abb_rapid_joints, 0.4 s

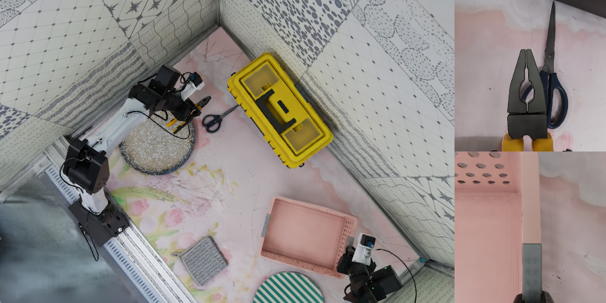R joints -9 137 125 -56 -19 -39, 557 -329 85, 38 27 -89, 57 -82 -1, 12. L joints 16 117 90 -43 29 6, 462 361 92, 40 -38 -83, 1 -91 42, 39. Camera 402 111 1210, 5 6 -100, 76 -65 0
T_ROB_R: MoveAbsJ [-9.3,137.3,124.7,-55.9,-18.8,-39.3], vmax, fine, tool0;
T_ROB_R: g_MoveTo 11.7;
T_ROB_L: MoveAbsJ [16.1,116.7,89.5,-43.3,28.5,6.1], vmax, fine, tool0;
T_ROB_L: g_MoveTo 38.5;

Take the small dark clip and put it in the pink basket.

T_ROB_R: MoveAbsJ [-11.1,130.9,123.4,-64.1,-21.9,-39.5], vmax, fine, tool0;
T_ROB_R: g_MoveTo 35.6;
T_ROB_L: MoveAbsJ [4.7,104.4,68.6,-16.8,49.2,-26.9], vmax, fine, tool0;
T_ROB_L: g_MoveTo 0.0;
